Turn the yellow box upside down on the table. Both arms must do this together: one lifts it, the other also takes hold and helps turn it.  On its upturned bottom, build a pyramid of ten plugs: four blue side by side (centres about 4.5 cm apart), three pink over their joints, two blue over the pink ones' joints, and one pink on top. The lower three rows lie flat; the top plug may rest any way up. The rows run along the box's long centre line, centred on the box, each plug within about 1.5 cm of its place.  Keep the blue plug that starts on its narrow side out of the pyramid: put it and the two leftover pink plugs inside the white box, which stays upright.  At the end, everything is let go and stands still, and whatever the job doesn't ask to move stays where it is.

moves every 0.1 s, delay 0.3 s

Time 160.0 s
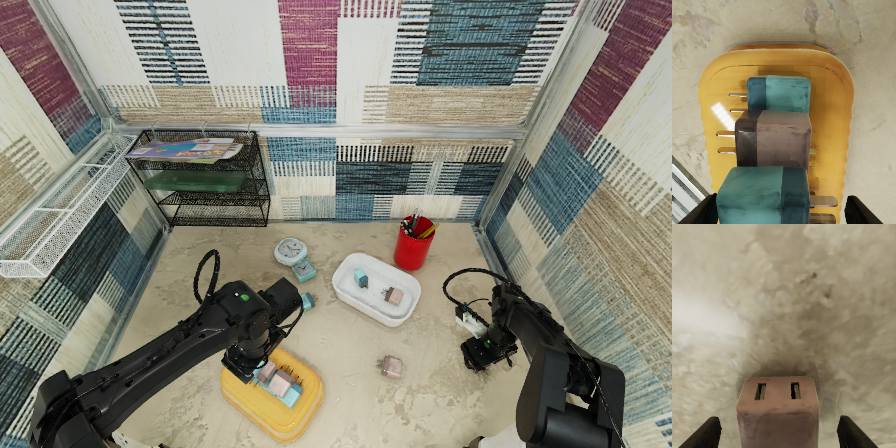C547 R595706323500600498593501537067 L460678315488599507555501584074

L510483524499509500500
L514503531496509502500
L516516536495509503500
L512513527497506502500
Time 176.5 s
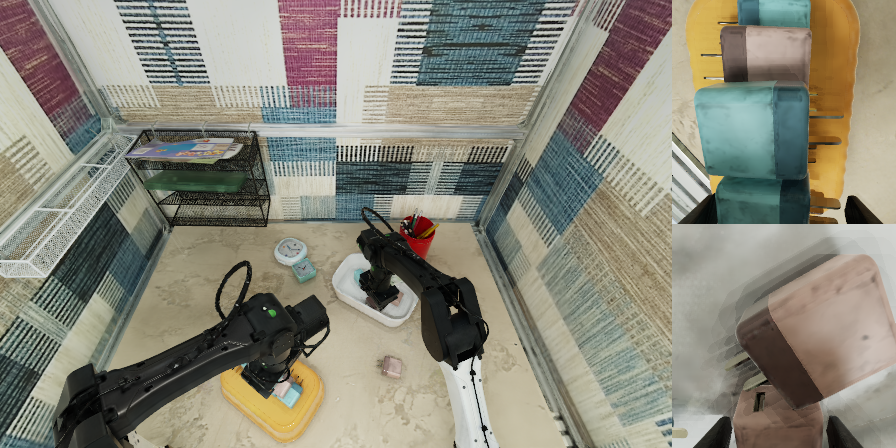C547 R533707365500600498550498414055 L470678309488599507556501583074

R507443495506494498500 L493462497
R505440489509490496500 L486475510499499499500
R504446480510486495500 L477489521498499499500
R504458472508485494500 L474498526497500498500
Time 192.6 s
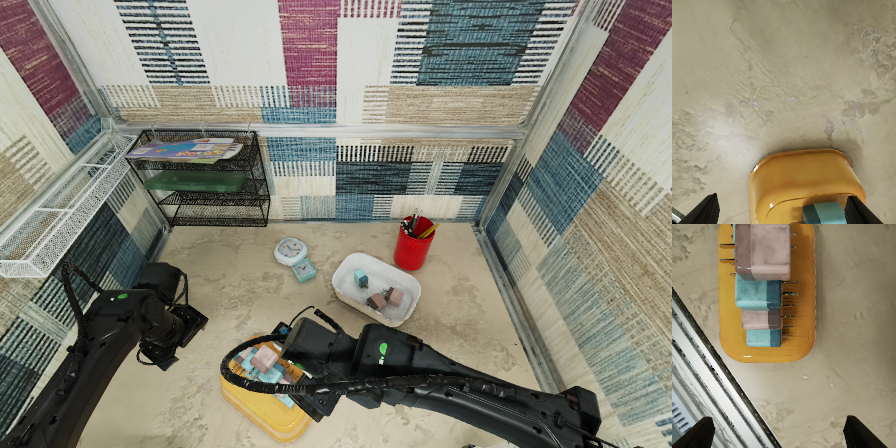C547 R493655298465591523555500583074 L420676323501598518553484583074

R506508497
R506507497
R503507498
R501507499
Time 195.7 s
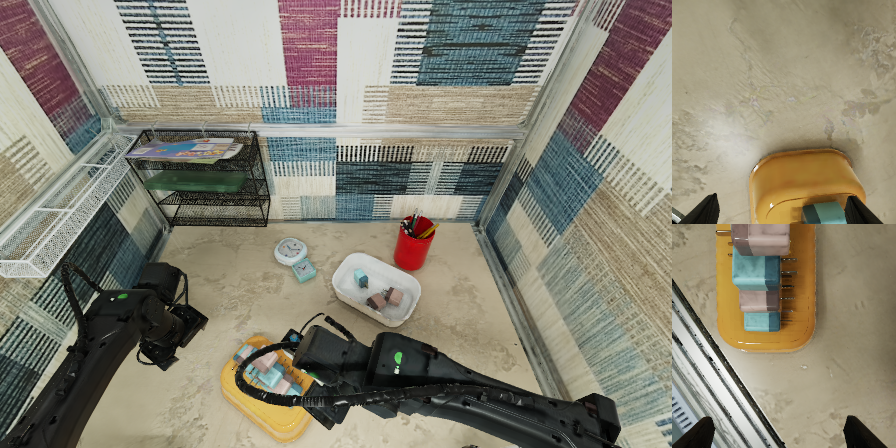C547 R496657296465591523555500584074 L420676323501598518553484583074

done
